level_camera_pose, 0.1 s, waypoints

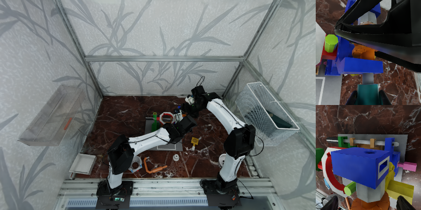R 169 702 501, -50 85 16, 86 50 -1, 71. L 168 702 428, 35 63 69, 88 -48 -1, 23. Camera 894, 0 77 64, 100 0 0
R542675375450585516586550499071 L542675357535563569588452499023

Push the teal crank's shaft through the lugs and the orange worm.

R542676375451586516587550499072 L541674361535562571587451500000
